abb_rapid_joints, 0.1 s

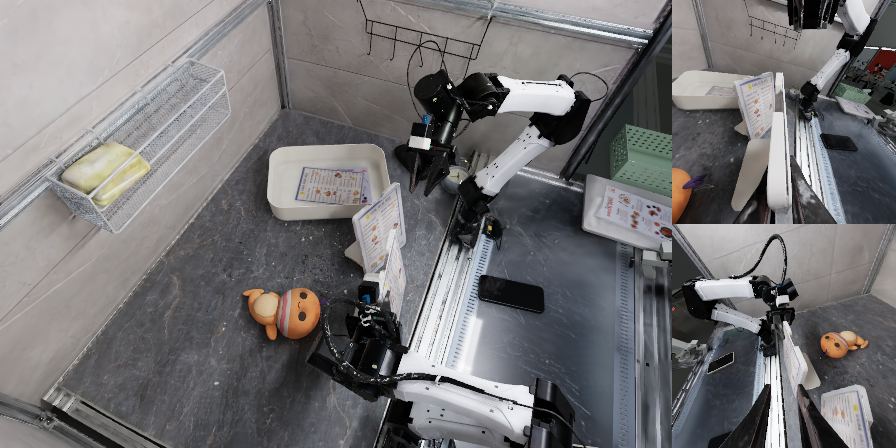R joints 36 57 69 -48 -47 -13, 135 -53 352, 0 92 -40, 96 -11 -24, 28. L joints 1 47 33 -58 77 57, 132 141 225, 9 -98 -20, -96 -13 24, 14. Camera 75 510 955, 24 -55 -80, -92 -40 0
T_ROB_R: MoveAbsJ [36.5,57.5,68.9,-47.7,-47.3,-13.2], vmax, fine, tool0;
T_ROB_R: g_MoveTo 27.9;
T_ROB_L: MoveAbsJ [1.4,47.0,33.2,-57.7,76.7,56.9], vmax, fine, tool0;
T_ROB_L: g_MoveTo 13.7;

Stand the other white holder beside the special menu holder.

T_ROB_R: MoveAbsJ [29.8,58.6,75.3,-61.9,-53.7,-22.9], vmax, fine, tool0;
T_ROB_R: g_MoveTo 28.0;
T_ROB_L: MoveAbsJ [7.2,47.5,28.7,-55.9,76.3,59.8], vmax, fine, tool0;
T_ROB_L: g_MoveTo 0.0;
